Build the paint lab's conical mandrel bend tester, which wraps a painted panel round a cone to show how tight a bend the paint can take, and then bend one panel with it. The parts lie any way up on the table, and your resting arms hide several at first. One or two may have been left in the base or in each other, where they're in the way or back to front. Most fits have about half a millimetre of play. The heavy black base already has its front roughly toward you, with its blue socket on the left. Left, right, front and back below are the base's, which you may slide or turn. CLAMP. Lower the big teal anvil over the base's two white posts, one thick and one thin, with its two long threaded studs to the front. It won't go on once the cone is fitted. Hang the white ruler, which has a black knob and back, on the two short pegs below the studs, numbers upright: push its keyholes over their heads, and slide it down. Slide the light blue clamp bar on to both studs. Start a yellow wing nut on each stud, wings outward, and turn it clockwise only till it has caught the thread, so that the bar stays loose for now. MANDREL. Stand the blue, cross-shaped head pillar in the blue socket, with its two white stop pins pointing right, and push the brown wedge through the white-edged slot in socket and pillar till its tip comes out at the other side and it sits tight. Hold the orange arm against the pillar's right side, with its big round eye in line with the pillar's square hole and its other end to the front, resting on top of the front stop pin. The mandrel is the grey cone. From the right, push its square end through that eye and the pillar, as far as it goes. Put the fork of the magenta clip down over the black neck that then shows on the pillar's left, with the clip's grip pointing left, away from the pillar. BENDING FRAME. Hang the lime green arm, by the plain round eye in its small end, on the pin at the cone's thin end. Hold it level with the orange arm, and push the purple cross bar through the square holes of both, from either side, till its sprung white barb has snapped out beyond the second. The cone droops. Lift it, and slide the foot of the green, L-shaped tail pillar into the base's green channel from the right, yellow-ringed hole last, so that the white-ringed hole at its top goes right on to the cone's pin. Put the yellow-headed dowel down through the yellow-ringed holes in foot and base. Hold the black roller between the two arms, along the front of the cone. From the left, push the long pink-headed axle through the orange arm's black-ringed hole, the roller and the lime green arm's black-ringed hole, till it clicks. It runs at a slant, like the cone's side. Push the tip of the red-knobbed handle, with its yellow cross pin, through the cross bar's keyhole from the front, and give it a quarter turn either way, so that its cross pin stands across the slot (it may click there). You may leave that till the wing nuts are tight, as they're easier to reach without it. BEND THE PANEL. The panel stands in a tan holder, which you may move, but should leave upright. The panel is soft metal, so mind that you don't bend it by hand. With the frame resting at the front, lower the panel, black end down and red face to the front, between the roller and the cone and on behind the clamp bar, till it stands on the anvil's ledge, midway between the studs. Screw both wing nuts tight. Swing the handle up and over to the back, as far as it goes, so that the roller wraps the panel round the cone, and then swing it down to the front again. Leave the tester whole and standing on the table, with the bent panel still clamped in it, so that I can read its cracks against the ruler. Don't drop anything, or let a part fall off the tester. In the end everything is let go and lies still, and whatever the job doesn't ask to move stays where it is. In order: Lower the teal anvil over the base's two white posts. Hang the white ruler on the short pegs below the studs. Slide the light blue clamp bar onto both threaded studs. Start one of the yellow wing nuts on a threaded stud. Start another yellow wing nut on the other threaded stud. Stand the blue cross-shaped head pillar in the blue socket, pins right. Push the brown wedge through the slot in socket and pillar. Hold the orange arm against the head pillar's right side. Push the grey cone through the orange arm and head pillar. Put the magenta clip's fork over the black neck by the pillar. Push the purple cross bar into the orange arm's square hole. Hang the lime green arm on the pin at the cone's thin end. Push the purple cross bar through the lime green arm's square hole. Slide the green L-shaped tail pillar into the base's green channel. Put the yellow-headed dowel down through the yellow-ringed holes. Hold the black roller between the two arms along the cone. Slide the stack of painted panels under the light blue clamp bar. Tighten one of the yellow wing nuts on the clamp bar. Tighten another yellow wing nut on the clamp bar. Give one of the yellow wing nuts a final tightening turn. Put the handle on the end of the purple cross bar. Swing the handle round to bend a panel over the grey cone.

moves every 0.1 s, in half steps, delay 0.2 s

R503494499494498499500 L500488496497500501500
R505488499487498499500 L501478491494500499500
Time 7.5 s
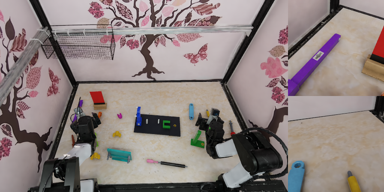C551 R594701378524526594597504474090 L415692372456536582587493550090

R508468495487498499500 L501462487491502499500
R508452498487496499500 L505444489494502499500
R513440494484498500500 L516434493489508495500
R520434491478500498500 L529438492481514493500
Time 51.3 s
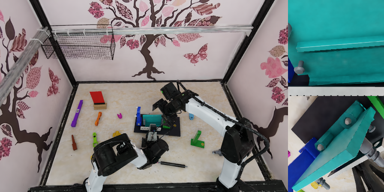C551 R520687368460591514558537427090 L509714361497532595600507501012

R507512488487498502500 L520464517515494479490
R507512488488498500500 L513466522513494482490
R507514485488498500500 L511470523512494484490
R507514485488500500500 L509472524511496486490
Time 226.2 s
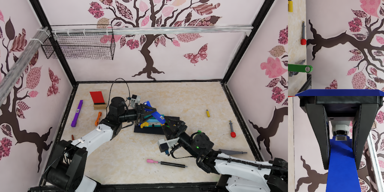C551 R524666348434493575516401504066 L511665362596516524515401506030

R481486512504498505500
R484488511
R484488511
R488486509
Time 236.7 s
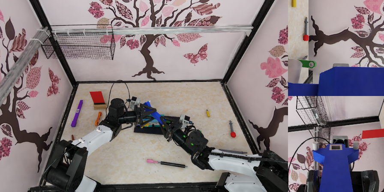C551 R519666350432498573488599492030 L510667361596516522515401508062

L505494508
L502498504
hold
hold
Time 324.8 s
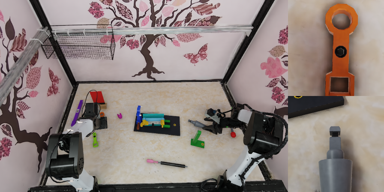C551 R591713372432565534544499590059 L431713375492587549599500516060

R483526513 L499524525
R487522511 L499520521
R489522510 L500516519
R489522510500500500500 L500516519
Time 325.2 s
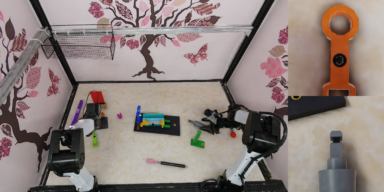C551 R587716373431565534544500590059 L431717377493587549599500516060

R486524508 L498522518501504503500
R489522507 L501520514
R493520507 L501514514
R498520508 L498504518
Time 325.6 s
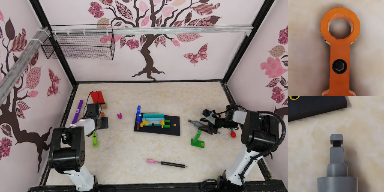C551 R586717374431564533543499590059 L431719378493587549599500515060

R496520507 L498502518
R497518505 L500504516
R497514505 L500502516
R498512503 L500502516
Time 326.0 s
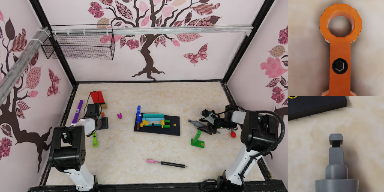C551 R585719374431564534543499590059 L431720378493587548599500515060

R498512503 L500500516
R498512503 L501496514
R498512503 L500496512
R499508502 L501496510
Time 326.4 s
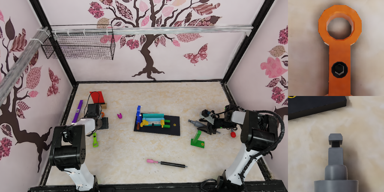C551 R585719374431564534543499590059 L431721379493587549599500514060

L500496507
L500498504
hold
hold
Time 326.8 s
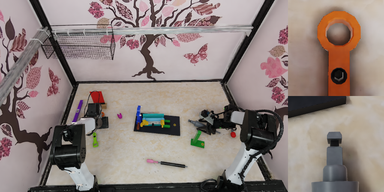C551 R585720375431565533544500590059 L431720380493587549599501514060

hold
R498500499500500500460 L500500500503500499460
R498500499500500500460 L500500500503500499460
R500500500500500500460 L501500498500500500460
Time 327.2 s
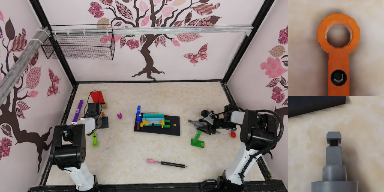C551 R585720375431565534544500590050 L431720380492586550599501514051

R500500500500500500467 L500502496498500499473
R500498500500500500467 L500504496498500499473
R500500500500500500467 L500502496498500499474
L500502496
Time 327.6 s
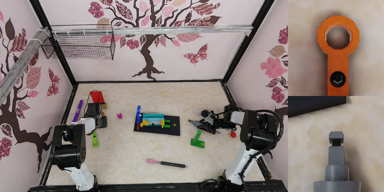C551 R585720375431565533544500590033 L431720381493586550599501514028

L500502496
L500502496
L500502496
L500504496
L500502496
L500502496
L500502496
L499502497
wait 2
R501476505503500499490 L501480494
R503454511505500499490 L505458489498502496490
R503446511504500498490 L523436497504496486490
R500440512503500499490 L540416515515490476490
R500442516 L538424526518490478490
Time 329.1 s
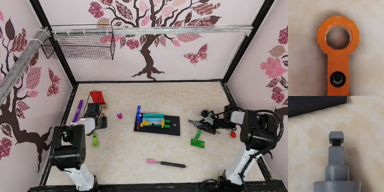C551 R585720374432565533544501590033 L431719379494587548599500513028

R493442519504500500490 L550438519516486470490
R486442519502500501490 L562452505514486462490
R474434527499498502490 L575444504515484453490
R466426533500498500490 L582434503518484448490
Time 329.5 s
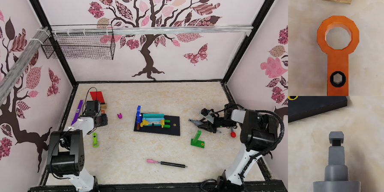C551 R585718374432567530544504590033 L435712380500585552597488519028

R458414538502496501490 L586428501517486445490
R450410535504496500490 L587428499516488444490
R445412532502494501490 L586424497514490443490
R442416530502494501490 L586422494514492443490
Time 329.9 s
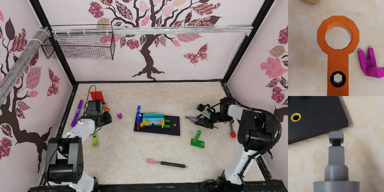C551 R579712378432569525541507591033 L445704379515581557590465526028

R438416528502494501490 L587422488512494442490
R439418524502494501490 L588420483509496442490
R437418518502494501490 L587418480506498440490
R437416518502494501490 L585416477503500441490
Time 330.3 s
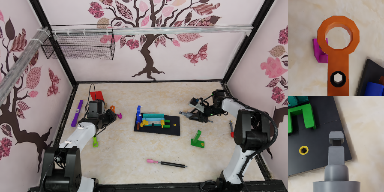C551 R570706382432570521537508593033 L454697377529573561579445528028

R438418514503494502490 L582416470501502440490
R434420512503494502490 L581418463500504442490
R457438509 L562436475501504456490
R455438508505498503490 L560434471500506458490
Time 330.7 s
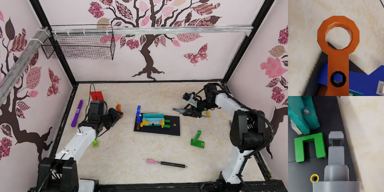C551 R558697384432572515532510594033 L466687372548562562558425530027

R451436508505498503490 L562432468499508455490
R460440511507498504490 L553440471500508462490
R446438512510496504490 L556442469496512460490
R440442510509494505490 L561444469493514458490
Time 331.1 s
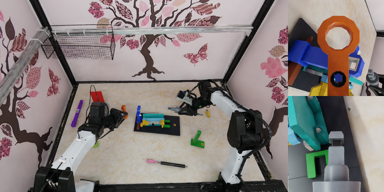C551 R550692383432573512529512595033 L473681367560554560543416533027

R430452499505492503490 L569440467492520451490
R424462491502492504490 L572432467495524447490
R427478493504492505490 L568436481496524449490
R432486501507492504490 L566442491495526450490
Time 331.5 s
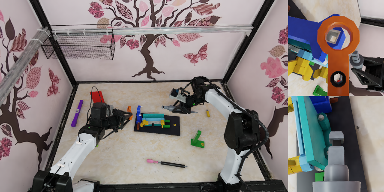C551 R540688382432573509525512596033 L480676363571545553528412538027

R439490507510494506490 L561466504494526456490
R443490510512494507490 L555486510492526460490
R448490508510494506490 L544502513497524470490
R453494504509494505490 L538506511505520477490
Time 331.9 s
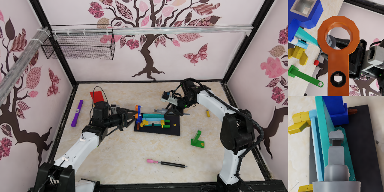C551 R530690378432574504520514597033 L488673364584532544512410542027

R468496506507496504490 L527498505509514485490
R475494510507498504490 L517510499506510490490
R481492512507500504490 L511520493501506494490
R483490513507500504490 L510526492498506496490
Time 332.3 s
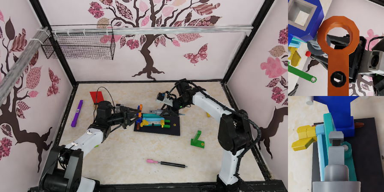C551 R524690377431573503517512598033 L492676367589523539506409542027

R482490515507498504490 L507518493
R483488513507498504490 L507508497505504496490
R483488513507498504490 L508504495507504497490
R479492511505498503490 L508504498507504497490
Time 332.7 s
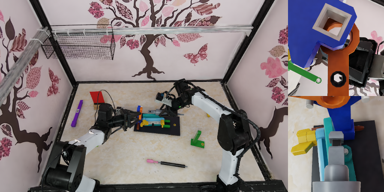C551 R523690377431572503517511598033 L492682366589525537505411546027

R478494510 L508504502508504495490
R476498509 L509504505509504496490
R481498507 L508500502509504496490
R486498508 L510492499509506496490
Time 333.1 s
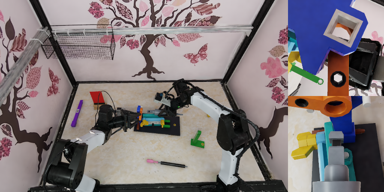C551 R521690377431572503516511598033 L492684367589524537505411545027

R490498508 L509490496507506497490
R492496509 L509492496507506497490
R492498509 L509492496507504497490
R492498509 L509492496507504497490
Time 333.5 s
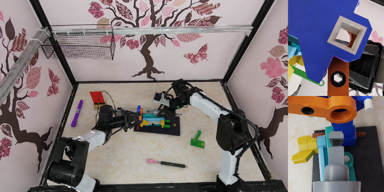C551 R520690377431572503516511598033 L492685367590524538505411544028

R495498509 L507492497504504498490
R497496505 L504494498
R500496504
R501498503
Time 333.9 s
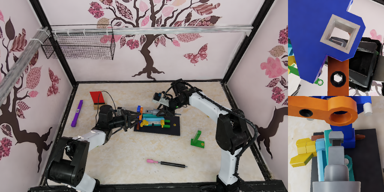C551 R519690378430571504516510598033 L492684367590522538505410542028

R501496503
R501498503
R501496503
R501496503
R501496503
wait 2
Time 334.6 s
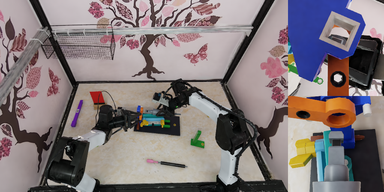C551 R519690378430571504516510598033 L492684367590522537504410542028

hold
R493498503 L500500500507500500490
R485498505 L497498501513500498490
R481498505502498501490 L496498500518500497490
R477496503503496502490 L495500497521500496490
R482494498 L495500497518500497490
R487494494 L495498497520500498490
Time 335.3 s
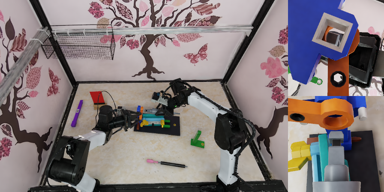C551 R518690380431572505516509598033 L492683367591519538504408538028

R490494494 L492496498520500498490
R493494493 L493504496517498499490
R493492493 L491512495512498500490
R493492493 L491516495509498501490
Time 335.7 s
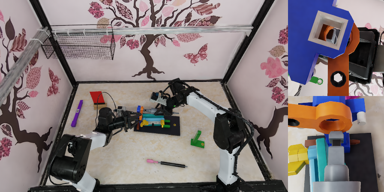C551 R516690380431572506516508598033 L493683367591515538502405532028

R493494493 L492512498506498501490
R493494493 L494506499506498501490
R494494494 L493502500506498501490
R497494493 L494502499506498501490
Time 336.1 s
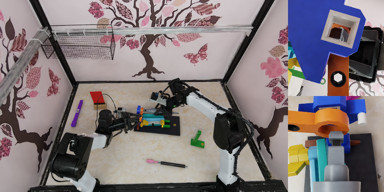C551 R516690380431572506516507598033 L492685366591514538502405531028

R497494493 L494504499
R496494495 L494504499
R498494496 L493502500
R498496496 L495502501
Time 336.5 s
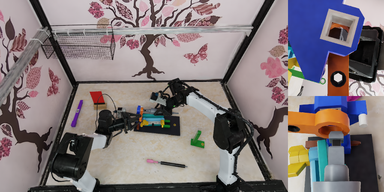C551 R516690380431572505515507599033 L492685366591514538502404529028

R499496497 L496500502
L496500502
R502498504 L498500503
R504498505
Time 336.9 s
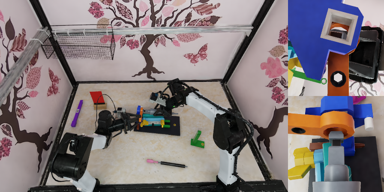C551 R515690379430571504514509599033 L492685366591514539503404528028

R504498505
R502498504
R502498504
R501498503
R502498504
hold
R496498502 L497502501
R491498504500502500490 L495502501
R487498506 L496502502
R488498509
R481498507503500499490
R480502506
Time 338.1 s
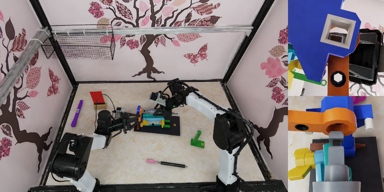C551 R515689379430571504515509599033 L491685366591514540502404528028

R484504507
R490504505
R491502504
R492502505
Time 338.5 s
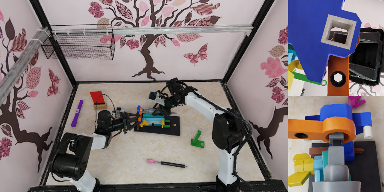C551 R513689379430571504514509599033 L491686366591514540502404528028

R492502505
R492502505
R493502503
R495500501
hold
R500500504
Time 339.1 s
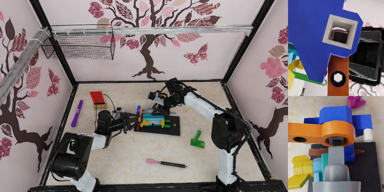C551 R512689379430571504514509599033 L491686366591514539502404528028

hold
hold
hold
hold
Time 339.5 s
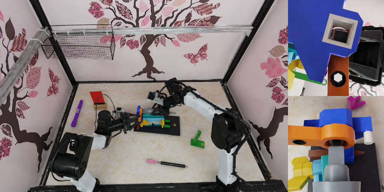C551 R512689379430571504514508599033 L491686366591514539502404528028

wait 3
R499500502
R496500502
R493500503
R491500504
R490498501
R489498498
R494498499
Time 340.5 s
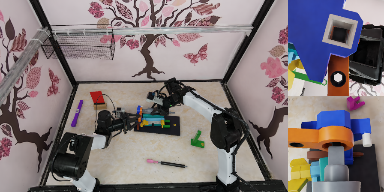C551 R511690380430571504514508599033 L491686366591514539502404528028

R496498500
hold
hold
R495500501
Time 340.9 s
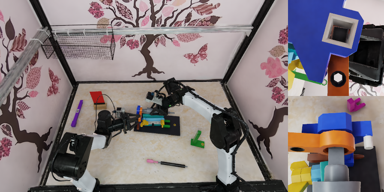C551 R510689380430571504514508599033 L491686366591514539502404528028

R492500502498502499490
R486500503
R485500505
R480500506502502501490
R475500506
R470500507
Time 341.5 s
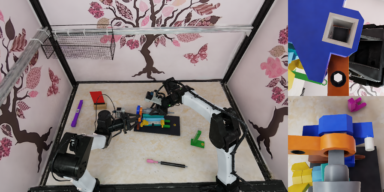C551 R510689380431572503515509598033 L491686366591514539502404528028

R464500506
R458500507506500506490
R453502509506498506490
R454502510507498507490
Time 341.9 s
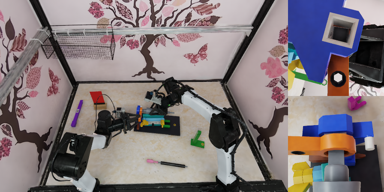C551 R510689380432573503516510598033 L491686366591514539502404528028

R455502508507498507490
R458502507509496508490
R458502507509496508490
R458502507509496508490
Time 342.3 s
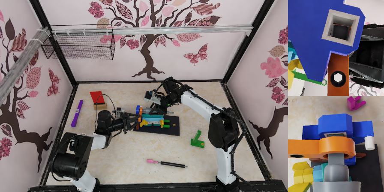C551 R509689380432574503516511598033 L491686366591514539502404528028

R458502507509496508490
R458502507509496508490
R458502507509496508490
R458502507509496508490
R458502507509496508490
R458502507509496508490
R458502507509496508490
R458502507509496508490
R500500500500500500490
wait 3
R492500502
R485500505502500504490
R479500504
R474500505504500505490
R468500506506498506490
R464500506507498507490
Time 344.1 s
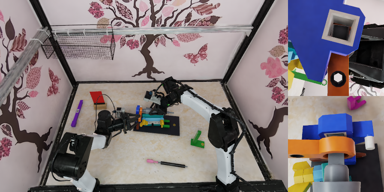C551 R509689380433574503517511598033 L491686366591514539502404528028

R459502506507498507490
R454502507509496508490
R449502506509496508490
R445504506511496509490
R446504507510494511490
R449502506510494511490
R450504505510494511490
R452502506510494511490
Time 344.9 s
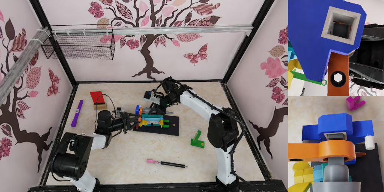C551 R508689380433574504517511598033 L491686366591514539502404528028

R452502506510494511490
R452504506510494511490
R452504506510494511490
R452502506510494511490
R452502506510494511490
R452502506510494511490
R452502506510494511490
R452502506510494511490
R452502506510494511490
R500500500500500500490
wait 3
R503498499506498501490 L498498499498502499490
R509494501513498501490 L498498496497506498490
R511492502516496500490 L498496496497506498490
R512494503519498500490 L496498500
R514494504523500497490 L495498501498504499490
R512496500521500496490 L491500504498502499490
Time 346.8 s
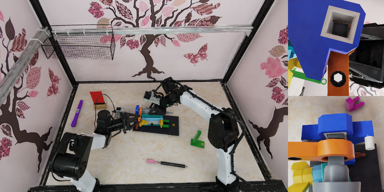C551 R508689380433574505517509598033 L491685366591514539502404528028

R510500499516500496490 L490500505500500500490
R513500498512500496490 L492500505
R514500497509502496490 L498500503
R516498496506502494490
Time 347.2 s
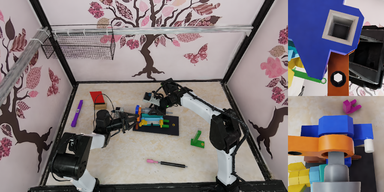C551 R508689380432573509516503599033 L489686367591514539502404529028

R519498495506502494490
R519498495504502493490
R519498495503502495490
R516498496503502495490
